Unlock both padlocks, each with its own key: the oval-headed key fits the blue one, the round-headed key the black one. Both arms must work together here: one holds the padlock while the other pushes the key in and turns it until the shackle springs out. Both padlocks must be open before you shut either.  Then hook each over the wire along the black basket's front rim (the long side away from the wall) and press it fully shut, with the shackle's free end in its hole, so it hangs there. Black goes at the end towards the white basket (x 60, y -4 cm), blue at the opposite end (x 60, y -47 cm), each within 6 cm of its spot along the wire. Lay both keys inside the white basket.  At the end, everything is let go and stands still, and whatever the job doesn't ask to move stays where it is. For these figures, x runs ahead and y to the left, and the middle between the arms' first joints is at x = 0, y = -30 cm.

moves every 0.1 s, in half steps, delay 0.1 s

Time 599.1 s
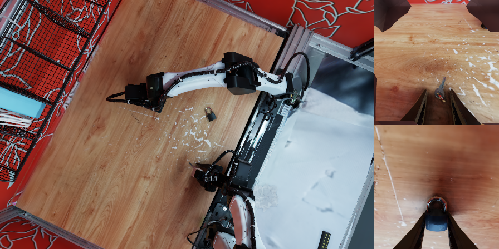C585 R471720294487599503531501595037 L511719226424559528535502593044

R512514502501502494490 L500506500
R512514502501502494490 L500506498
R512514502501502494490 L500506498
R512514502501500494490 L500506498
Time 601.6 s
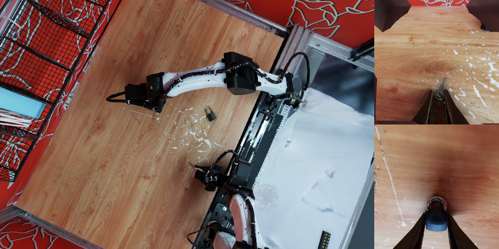C585 R471720294487599503531501595037 L511719226423557528535501594021

R489452495497514508490 L500502498498500498483
R516450482497520508490 L500502500498500498483
R542446468495524509490 L500502500498500498483
R554446466495524511490
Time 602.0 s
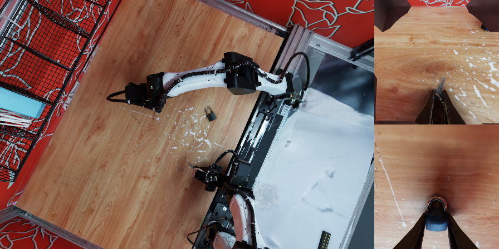C585 R474720294488599503539502592037 L511719226423557528535501594018

R561446459495522511490
R553450460496520515490
R556454466496520517490
R535454475498516516490
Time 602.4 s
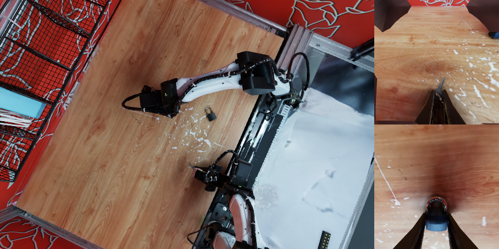C585 R487720289492600503546501589037 L511719226423557528535501594018

R533458479498516518490
R530464482499518520490
R529468488498514516490
R522470487498512516490
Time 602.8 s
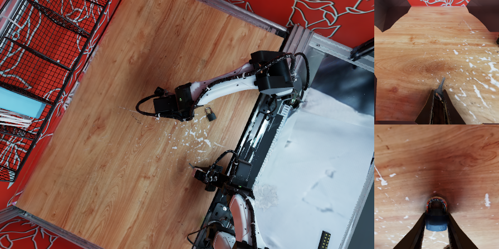C585 R498720286492600504552501585037 L511719226423557528535501594018

R509470489498510518490
R513474490498508516490
R503470490500506514490
R499476492500504512490
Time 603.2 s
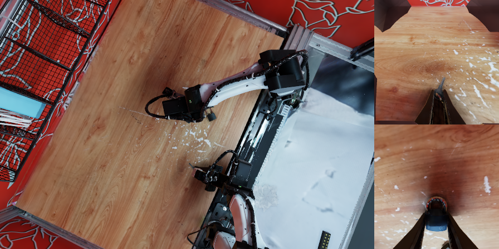C585 R503720285490599504556503583037 L511719226423557528535501594018

R497482492500502512490
R501486492499502510490
R501486492499502508490
R503492494
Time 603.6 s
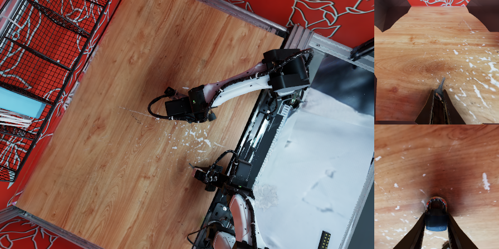C585 R503720285487599504557504582037 L511719226423557528535501594018

R505498493500500502490
R507504493
R507506495
R507506495
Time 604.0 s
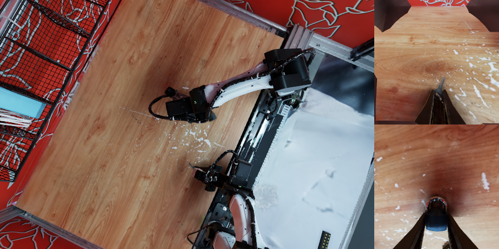C585 R503720285485599505558505582037 L511719226423557528535501594018

R507506495
R507506493
R507506493
R507506495
R507506495
R507506495
R507506495
R509506495499500496533 L499496492494502501490
R511504494499500496533 L496488484488502502490
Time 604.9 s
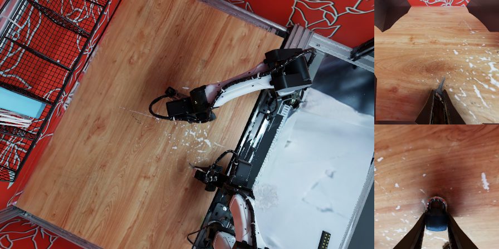C585 R503720285485599505557505582038 L511719226423557528535501594018

R516498496499500494529 L499468490484508502490
R525496503503500490500 L502450502482512502490
R533486504502500486500 L507432533492518501490
R541478502502498482500 L505416568502522502490
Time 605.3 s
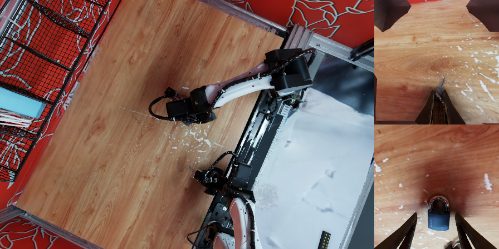C585 R503720284483599504557506582068 L512717222425562525539511591018

R543466502499498480500 L506404588510524503490
R528462498498498488500 L500418577513518504490
R515432492492496487500 L495416594515526508490
R509404489488492484500 L488412615517534510490
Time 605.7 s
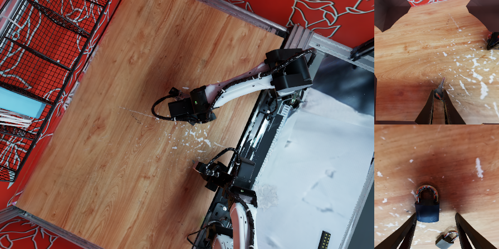C585 R510720285495600505557499582069 L513710230430565531550512586018

R486388484477492479500 L478412632520540515490
R493416491481494482500 L484416617524530515490
R497438494481494476500 L485422611525530519490
R518468498486494474500 L486428593525522517490
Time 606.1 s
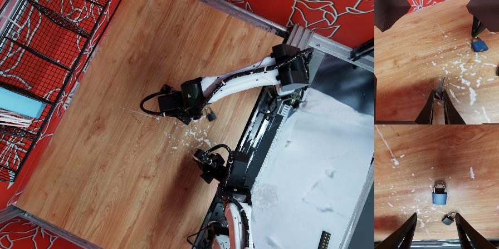C585 R504706283498600497556504583069 L511706239435565540563516576018

R513484494480494470500 L477428594525522521490
R509494495478494473500 L474426592525520523490
R509500495478496473500 L472424591528520524490
R509498493481496480500 L476426578527514521490
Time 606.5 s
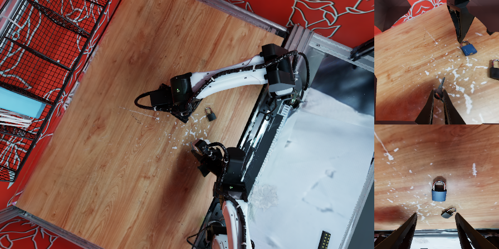C585 R504706284510599489556503583069 L509706247438563547572522566018

R507496495484496484500 L475424568529508518490
R501492496486498488500 L474428558528504516490
R496496499486498490500 L471428552528500516490
R496498501488500489500 L473430550528498514490
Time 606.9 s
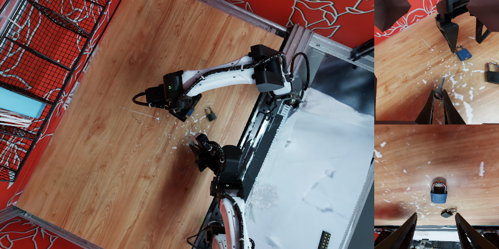C585 R504709284518597483556504583069 L508704251439560552576526560018

R500498502488500489500 L472430546528498514490
R498496500488500489500 L472430546530498512490
R498494500489500491500 L472428546530496512490
R500490498491498493500 L475432542530494510490
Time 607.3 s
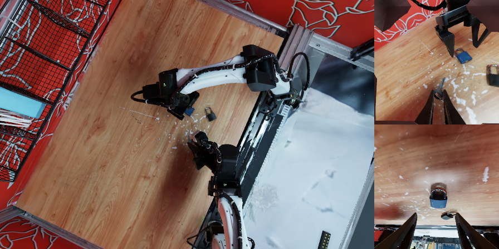C585 R503711285522595480557504582069 L506703253439558554577528557018

R503486495493498495500 L479434537530494510490
R503482495494498497500 L481434537529492508490
R503482495495498497500 L481434535529492508490
R503482495 L480436533529490508490
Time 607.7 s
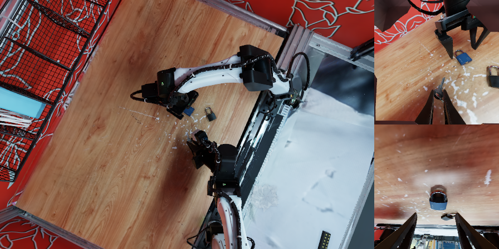C585 R503712285523595478557505582069 L505703254439558555578529556018

R503482495 L480434533529490508490
R503486495 L482438533529492506490
R506492497 L486444528525492507490
R504496499 L489456522521494505490
